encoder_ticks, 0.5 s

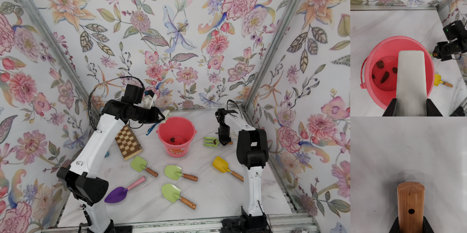R joints 2 132 108 -69 10 102, 432 -321 24, -5 -17 -98, -98 18 2, 23. L joints -24 111 126 -65 23 -18, 412 54 309, 40 -58 -71, -35 -81 47, 33. Camera -58 -13 822, 68 -1 -73, -5 -100 -3
2072,3554,3275,1266,2164,3210,23,1780,3307,3481,1306,2305,1844,33

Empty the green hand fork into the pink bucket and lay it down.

2071,3564,3274,1274,2180,3228,0,1780,3307,3481,1306,2305,1844,0
